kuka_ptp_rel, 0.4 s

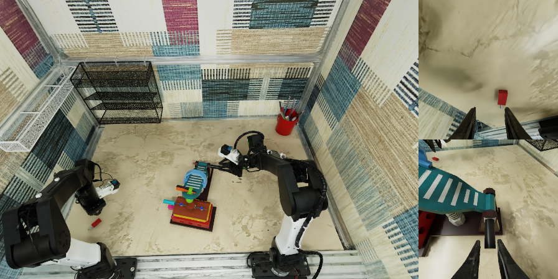R joints 8 103 58 -15 -54 -54, 364 -119 104, 19 84 -51, 98 -21 0, 24. L joints 16 84 49 -56 -11 58, 206 398 59, -8 19 -98, -68 -73 -8, 36. Camera -122 -65 881, 63 0 -77, -3 -100 -2

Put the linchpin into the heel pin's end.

R: GRIP(22.6)
L: PTP_REL {A1 -0.09, A2 -0.07, A3 0.20, A4 -0.05, A5 -0.02, A6 0.00}
L: GRIP(36.4)
